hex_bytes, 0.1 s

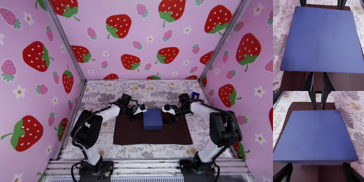R 187 783 414, -81 58 0, -1 -1 100, 88. L 30 790 416, 77 64 1, 4 -3 -100, 16. Camera 882, 0 77 64, 100 0 0

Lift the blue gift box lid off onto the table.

81E8067EA8008008000E48217F87E88097FB7F5D3B
